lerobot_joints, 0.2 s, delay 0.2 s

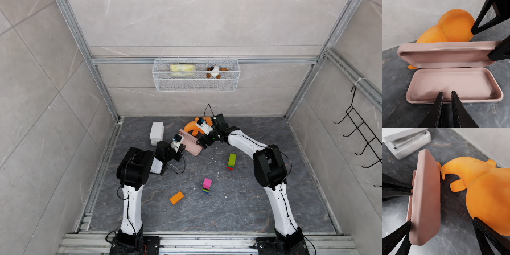R joints 27 135 108 -24 -17 -18, 520 7 75, 42 53 -74, 77 -64 -1, 94. L joints -13 126 53 48 24 12, 491 124 28, 72 -59 -37, -63 -77 -1, 12. Camera -107 66 901, 65 1 -76, 1 -100 -1
{"right_j1.pos": 27.0, "right_j2.pos": 134.9, "right_j3.pos": 108.3, "right_j4.pos": -23.7, "right_j5.pos": -16.7, "right_j6.pos": -18.0, "right_grip.pos": 99, "left_j1.pos": -12.8, "left_j2.pos": 125.9, "left_j3.pos": 53.4, "left_j4.pos": 48.1, "left_j5.pos": 24.2, "left_j6.pos": 11.9, "left_grip.pos": 13}

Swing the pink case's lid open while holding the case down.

{"right_j1.pos": 24.7, "right_j2.pos": 136.1, "right_j3.pos": 114.0, "right_j4.pos": -28.0, "right_j5.pos": -17.7, "right_j6.pos": -20.4, "right_grip.pos": 100, "left_j1.pos": -13.0, "left_j2.pos": 127.1, "left_j3.pos": 53.4, "left_j4.pos": 43.3, "left_j5.pos": 23.9, "left_j6.pos": 11.8, "left_grip.pos": 12}
